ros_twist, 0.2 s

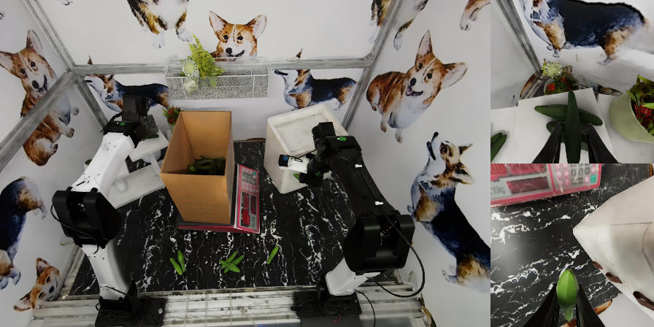R 349 -263 213, 30 19 -93, 92 -30 24, 19. L 554 315 297, 77 31 -56, 39 -92 2, 30. Camera -122 -47 854, 65 -2 -76, -4 -100 -1

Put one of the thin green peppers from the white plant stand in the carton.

right_twist: {linear: {x: 0.024, y: 0.198, z: 0.214}, angular: {x: 0.22, y: -0.62, z: 0.49}}
right_gripper: {position: 0.016}
left_twist: {linear: {x: -0.001, y: -0.001, z: 0.005}, angular: {x: 0.00, y: -0.03, z: 0.00}}
left_gripper: {position: 0.023}
